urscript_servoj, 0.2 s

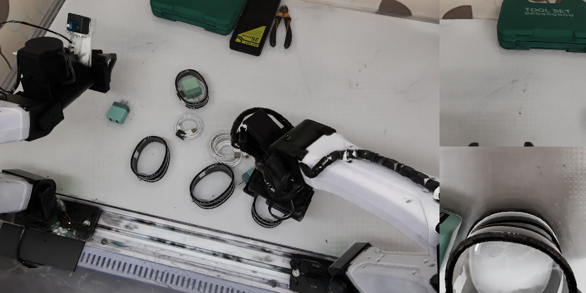R joints 50 80 43 -55 -1 68, 123 -145 39, -1 0 -100, -29 -96 0, 71. L joints -5 66 19 22 0 0, 339 274 120, 90 -8 -42, -8 -100 1, 27. Camera -85 -81 698, 42 10 -90, 22 -98 0
servoj([0.8745, 1.3946, 0.7530, -0.9513, -0.0167, 1.1792]) # right
rq_move(60) # right
servoj([-0.0812, 1.1592, 0.3235, 0.3825, -0.0005, 0.0028]) # left
rq_move(181) # left

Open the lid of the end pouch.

servoj([0.8024, 1.3641, 0.7416, -0.9692, -0.0073, 0.9212]) # right
rq_move(78) # right
rq_move(179) # left
